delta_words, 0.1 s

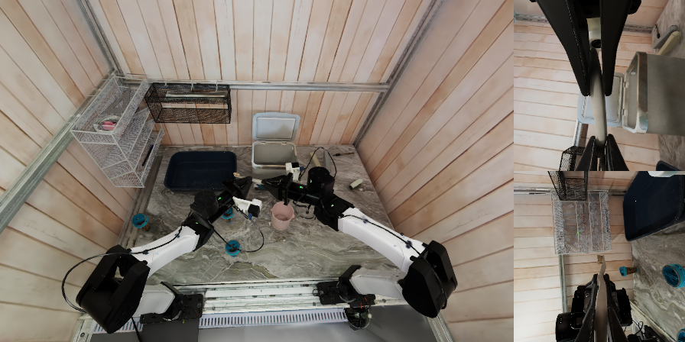R 47 584 406, -90 18 41, 16 98 -8, 10. L -8 595 424, 70 -6 71, 12 99 -3, 11. Camera 865, 2 79 62, 100 -3 0

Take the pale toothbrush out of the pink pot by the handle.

R right 0 close 10 L tipaway 0 close 11
